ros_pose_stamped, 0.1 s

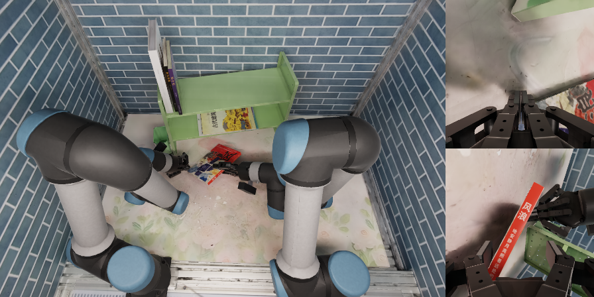R 394 65 87, 33 82 -47, -13 54 83, 61. L 436 218 24, 36 -39 -85, 58 -62 53, 1. Camera -113 29 1000, 55 3 -83, 2 -100 -2
right_pose: {position: {x: 0.3937, y: 0.0648, z: 0.0866}, orientation: {x: 0.022, y: 0.858, z: 0.481, w: 0.180}}
right_gripper: {position: 0.0612}
left_pose: {position: {x: 0.4357, y: 0.2177, z: 0.0239}, orientation: {x: 0.894, y: 0.353, z: 0.101, w: 0.257}}
left_gripper: {position: 0.0012}

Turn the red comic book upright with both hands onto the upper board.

right_pose: {position: {x: 0.3955, y: 0.0592, z: 0.0825}, orientation: {x: 0.092, y: 0.853, z: 0.486, w: 0.166}}
right_gripper: {position: 0.0468}
left_gripper: {position: 0.0000}
